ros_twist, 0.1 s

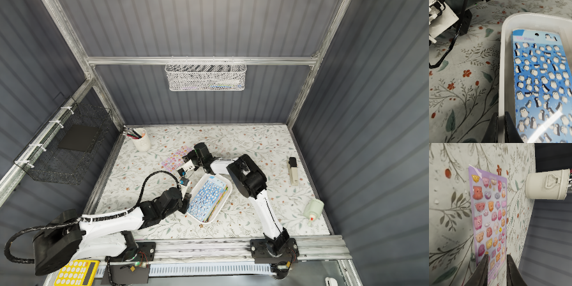R 443 110 45, 45 75 -49, 35 36 86, 21. L 216 68 67, 61 -46 -65, -53 -84 10, 6. Camera -126 -47 876, 64 -1 -77, -2 -100 0

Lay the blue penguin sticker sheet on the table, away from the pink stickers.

right_twist: {linear: {x: -0.072, y: -0.081, z: 0.021}, angular: {x: -0.02, y: 0.07, z: 0.00}}
right_gripper: {position: 0.026}
left_twist: {linear: {x: 0.000, y: 0.000, z: 0.000}, angular: {x: 0.00, y: 0.00, z: 0.00}}
left_gripper: {position: 0.000}
